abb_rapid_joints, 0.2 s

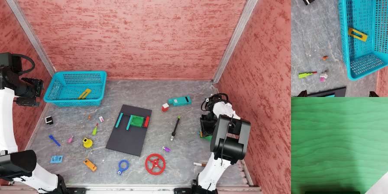R joints -18 106 73 -59 -3 79, 310 -396 48, -2 4 -100, -99 10 3, 47. L joints 14 92 120 -88 1 -74, 325 382 334, 47 11 -88, 88 -7 46, 61. Camera -123 -66 882, 63 -1 -78, 0 -100 1
T_ROB_R: MoveAbsJ [-17.7,106.0,72.9,-58.5,-2.8,78.7], vmax, fine, tool0;
T_ROB_R: g_MoveTo 46.9;
T_ROB_L: MoveAbsJ [14.5,92.0,119.8,-88.5,0.8,-74.4], vmax, fine, tool0;
T_ROB_L: g_MoveTo 61.1;

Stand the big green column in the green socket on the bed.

T_ROB_R: MoveAbsJ [-17.2,107.2,73.0,-58.0,-2.7,79.2], vmax, fine, tool0;
T_ROB_R: g_MoveTo 41.8;
T_ROB_L: g_MoveTo 60.3;
